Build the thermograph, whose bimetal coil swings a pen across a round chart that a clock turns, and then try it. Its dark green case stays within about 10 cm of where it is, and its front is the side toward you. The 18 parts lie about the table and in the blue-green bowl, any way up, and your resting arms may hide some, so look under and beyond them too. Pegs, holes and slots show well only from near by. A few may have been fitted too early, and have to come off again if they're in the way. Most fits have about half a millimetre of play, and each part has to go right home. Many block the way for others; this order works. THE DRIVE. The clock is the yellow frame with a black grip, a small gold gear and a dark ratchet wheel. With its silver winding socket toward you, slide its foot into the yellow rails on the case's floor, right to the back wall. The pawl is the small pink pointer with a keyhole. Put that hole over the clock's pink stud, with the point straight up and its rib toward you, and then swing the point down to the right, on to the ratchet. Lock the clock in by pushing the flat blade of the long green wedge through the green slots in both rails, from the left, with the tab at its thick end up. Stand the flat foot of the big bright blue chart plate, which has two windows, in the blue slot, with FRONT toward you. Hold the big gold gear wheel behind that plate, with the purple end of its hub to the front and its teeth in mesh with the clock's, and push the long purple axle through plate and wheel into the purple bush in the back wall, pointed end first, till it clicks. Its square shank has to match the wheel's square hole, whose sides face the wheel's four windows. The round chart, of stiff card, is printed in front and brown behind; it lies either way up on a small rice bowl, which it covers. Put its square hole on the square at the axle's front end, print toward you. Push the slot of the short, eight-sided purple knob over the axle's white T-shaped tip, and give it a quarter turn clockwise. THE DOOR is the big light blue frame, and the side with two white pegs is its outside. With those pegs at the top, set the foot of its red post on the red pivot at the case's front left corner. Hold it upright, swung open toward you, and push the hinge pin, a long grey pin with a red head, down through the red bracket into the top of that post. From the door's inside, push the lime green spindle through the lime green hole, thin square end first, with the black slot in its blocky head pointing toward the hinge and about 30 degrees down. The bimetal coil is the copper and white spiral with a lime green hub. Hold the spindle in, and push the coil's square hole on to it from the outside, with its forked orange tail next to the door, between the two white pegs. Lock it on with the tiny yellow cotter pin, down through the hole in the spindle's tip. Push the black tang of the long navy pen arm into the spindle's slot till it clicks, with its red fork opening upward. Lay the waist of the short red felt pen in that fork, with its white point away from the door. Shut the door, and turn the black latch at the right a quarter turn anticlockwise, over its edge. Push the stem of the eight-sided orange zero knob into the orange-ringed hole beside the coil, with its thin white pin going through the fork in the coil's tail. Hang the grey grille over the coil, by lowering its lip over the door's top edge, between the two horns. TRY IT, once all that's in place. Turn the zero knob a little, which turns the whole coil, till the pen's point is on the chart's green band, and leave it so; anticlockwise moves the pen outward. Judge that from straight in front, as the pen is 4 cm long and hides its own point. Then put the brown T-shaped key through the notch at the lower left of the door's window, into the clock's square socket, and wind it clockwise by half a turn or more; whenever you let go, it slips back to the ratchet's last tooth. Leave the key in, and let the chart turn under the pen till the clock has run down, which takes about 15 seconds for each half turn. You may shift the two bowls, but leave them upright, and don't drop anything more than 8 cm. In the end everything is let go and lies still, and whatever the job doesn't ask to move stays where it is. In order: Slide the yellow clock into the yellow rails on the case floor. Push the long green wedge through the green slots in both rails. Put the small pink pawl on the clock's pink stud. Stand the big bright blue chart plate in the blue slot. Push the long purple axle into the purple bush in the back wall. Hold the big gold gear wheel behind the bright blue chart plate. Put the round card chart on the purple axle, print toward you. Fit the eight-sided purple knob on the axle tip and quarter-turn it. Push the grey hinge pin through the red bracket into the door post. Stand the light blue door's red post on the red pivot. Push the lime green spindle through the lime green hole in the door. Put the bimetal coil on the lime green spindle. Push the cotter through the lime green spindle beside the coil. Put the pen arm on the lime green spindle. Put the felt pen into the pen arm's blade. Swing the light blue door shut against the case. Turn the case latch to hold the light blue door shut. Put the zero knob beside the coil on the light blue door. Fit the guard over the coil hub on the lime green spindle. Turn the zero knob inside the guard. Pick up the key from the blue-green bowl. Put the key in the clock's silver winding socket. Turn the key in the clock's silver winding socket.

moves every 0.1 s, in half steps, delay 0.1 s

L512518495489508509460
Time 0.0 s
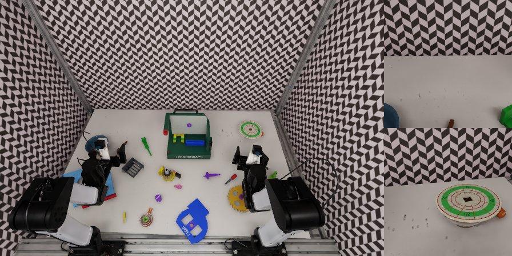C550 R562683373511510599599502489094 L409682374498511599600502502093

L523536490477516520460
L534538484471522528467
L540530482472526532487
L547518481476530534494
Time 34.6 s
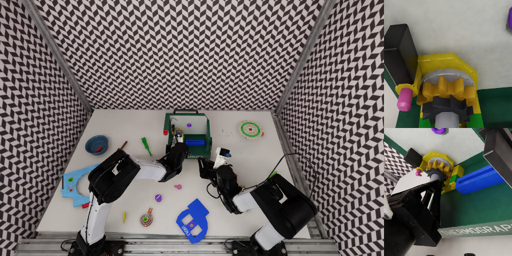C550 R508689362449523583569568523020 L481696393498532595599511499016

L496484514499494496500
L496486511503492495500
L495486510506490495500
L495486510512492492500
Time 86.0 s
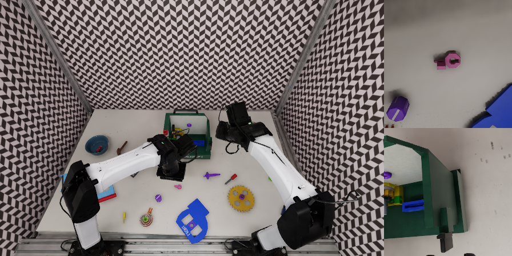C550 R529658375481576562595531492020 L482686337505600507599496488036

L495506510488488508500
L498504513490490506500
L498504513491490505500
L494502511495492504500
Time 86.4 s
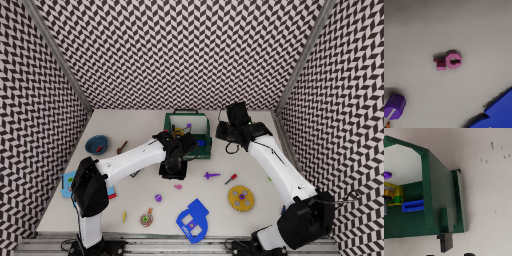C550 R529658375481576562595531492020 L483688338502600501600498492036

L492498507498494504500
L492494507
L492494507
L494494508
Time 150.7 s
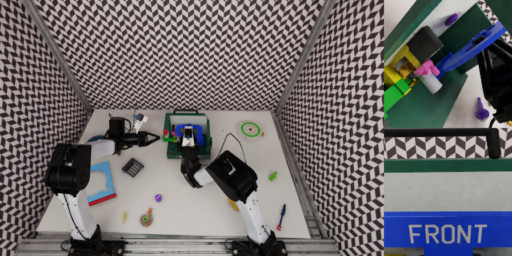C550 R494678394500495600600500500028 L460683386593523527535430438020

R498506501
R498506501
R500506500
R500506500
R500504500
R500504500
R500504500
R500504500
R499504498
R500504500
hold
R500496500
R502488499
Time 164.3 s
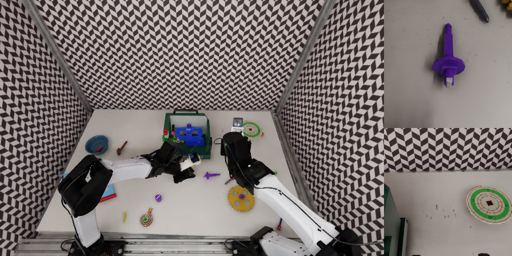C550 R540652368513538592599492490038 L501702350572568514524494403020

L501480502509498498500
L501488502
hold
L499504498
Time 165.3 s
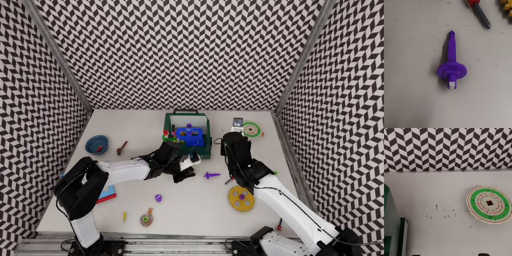C550 R540652368513538592599492490038 L501699350573566518525499403020

L537526513
L540538513497498500500
L537532515
L538528517499498498500
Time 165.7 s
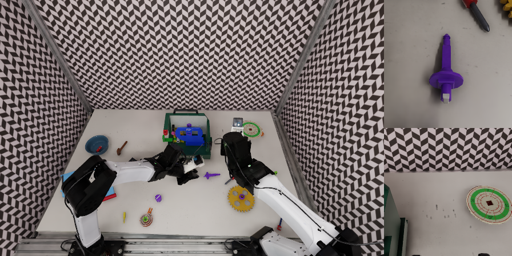C550 R540652368513538592599492490038 L506703350573566517524499403020

L536528514
L530524514
L526520515
L520516514
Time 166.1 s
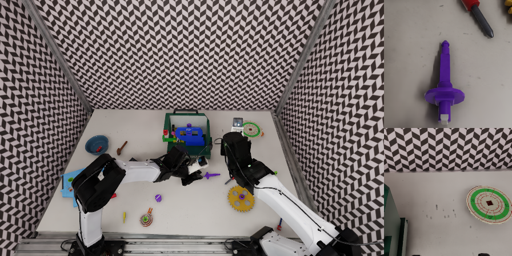C550 R540652368513538592599492490038 L510707350573566517523499403020

L519516513
L520518511498498501500
L522520510
L522522510
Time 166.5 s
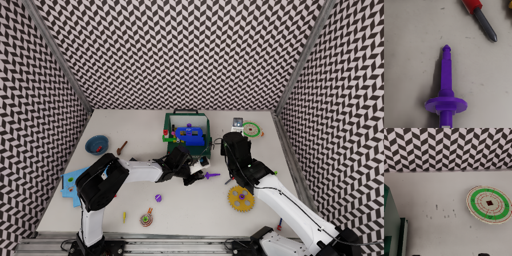C550 R540652368513538592599492490038 L512708351573566517523500403020

L516522510
L511518509
L509514508
L509510508
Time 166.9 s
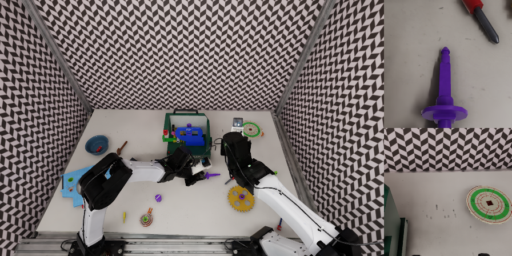C550 R540652368513538592599492490038 L513709351573566517523500403020

L509510508
L509510508
L507510508
L503508503
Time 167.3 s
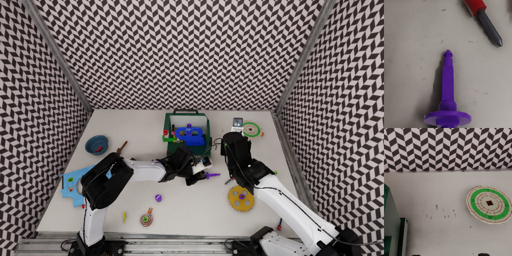C550 R540652368513538592599492490038 L514710352573566518524499403020

hold
hold
hold
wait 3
L500500500500502500480
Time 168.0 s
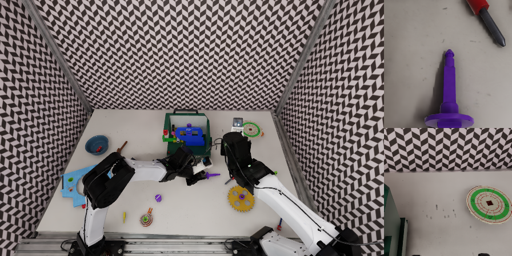C550 R540652368513538592599492490038 L514710352573566517524499403020

L500500500500502500480
L500500500500502500491
L499502498498502501491
L499502498498502501491
hold
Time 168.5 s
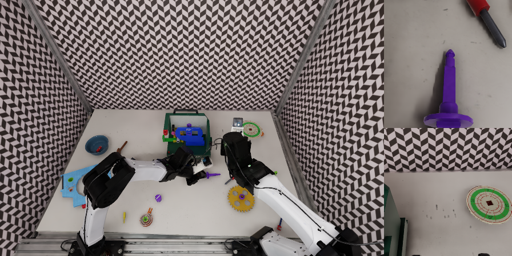C550 R540652368513538592599492490038 L515710352573566518524499403009

L497502497
L499502496
L499502496
hold
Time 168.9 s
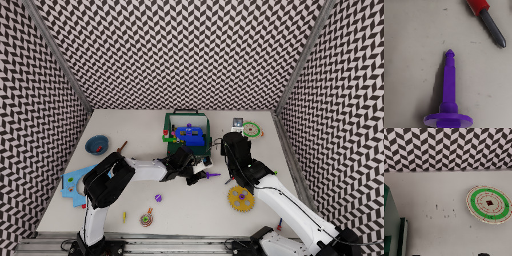C550 R540652368513538592599492490038 L515710352573566517524499403009

hold
hold
hold
hold
R505524488484502503517 L495492497497500503491
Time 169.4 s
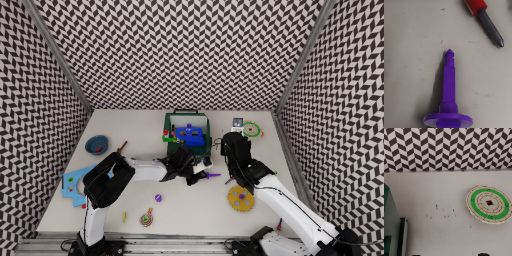C550 R540652368513538591599492490038 L515710352573566516523499403009

R510550475467504508517 L491482492495500504491
R514558470457506511509 L493464495
R512550468452508515500 L496446498500500500491
R512540468455510518500 L497442500
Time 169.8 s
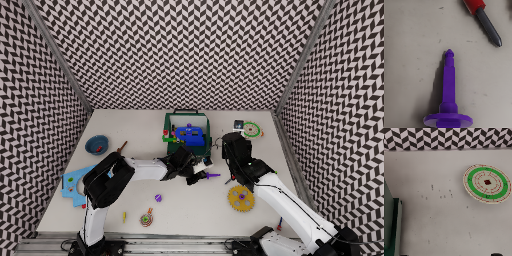C550 R542658365515551585599491488055 L514710352572568515523497403009

R515538466453510519500 L501438504506498495491
R517542462450510519500 L505444506508498493491
R517544462449510520500 L504452507508498493491
R514542461449510520500 L504458507508498493491
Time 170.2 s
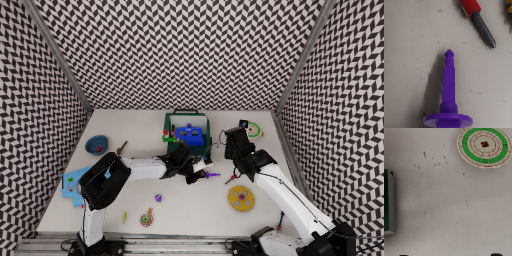C550 R546664362515569571598496483055 L514707351571569514523496403009

R513542460448510519500 L502458509508498493491
R510542460448510519500 L505458509508498493491
R512540458448510519500 L505458509508498493491
R513540457449510520500 L505462509508498493491
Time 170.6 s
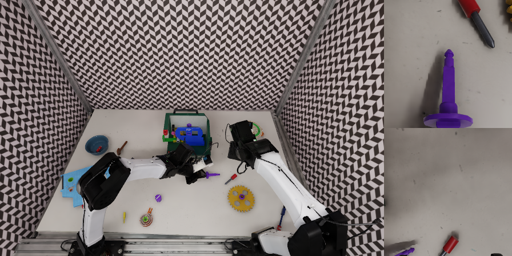C550 R549671359513585552597499477055 L514706351571569514523496403009

R513536457450510519500 L502474509506498495491
R512536458450510519500 L501490504
R510534460450510519500
R512534458448512519500 L500504503
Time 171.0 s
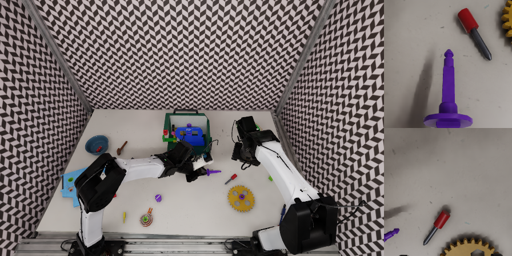C550 R553677355509595530596500471055 L514701352573567516523498403009

R510532457448510519500 L500504503
R510530457448510519500 L498504501
R510530454448508519500 L500504500
R513530460450508519500 L499506498
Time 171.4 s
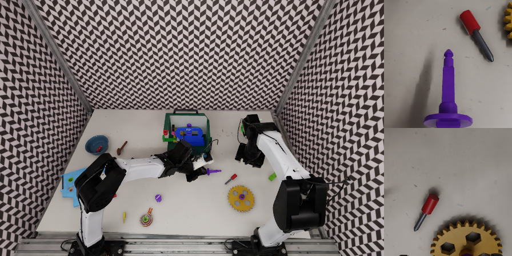C550 R557684353503600507593500462055 L515701352573566517523499403009

R513526463453508517500 L499506498
R505514469464506513500 L499506498
R502508469468504512500 L499506498
R499504469471502512500 L499506498
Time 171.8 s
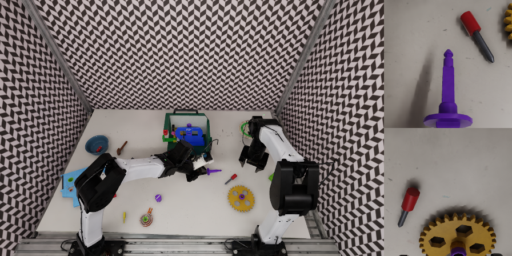C550 R561690351497599489590498457055 L515701352573566517523499403009

R502506469471502512500 L499506498
R501506470471502512500 L499506498
R496498471477500510500 L499506498
R496496474478500508500 L499506498
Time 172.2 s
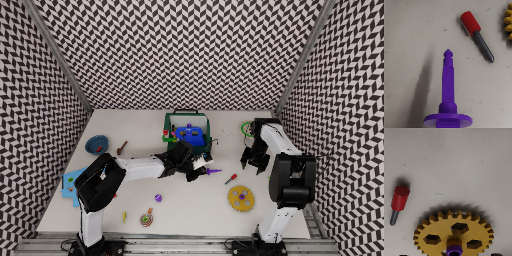C550 R562693350493598480589497455055 L515701352573566517523499403009

R496496474478502508500 L499506498
R500500476475502508500 L499506498
R499500474478502508500 L499506498
R495494476482500507500 L499506498
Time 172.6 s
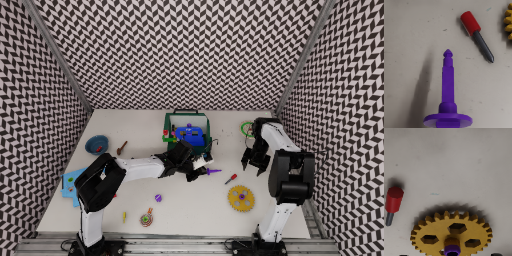C550 R563695349492596475589496454055 L515701352573566517523499403009

R493486477485500507500 L499506498
R490486477485500505500 L499506498
R492486478485500505500 L499506498
R492486478485500505500 L500506497
